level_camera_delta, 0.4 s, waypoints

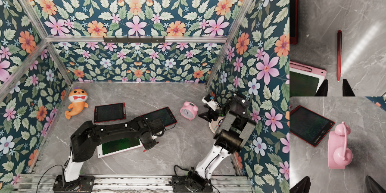R 359 762 503, -59 66 46, 60 -1 80, 81. L 18 831 328, 13 99 9, 52 1 -85, 23. Camera 898, 0 78 63, 100 0 0

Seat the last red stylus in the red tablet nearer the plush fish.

R498508499500500504501 L500501499500500500501
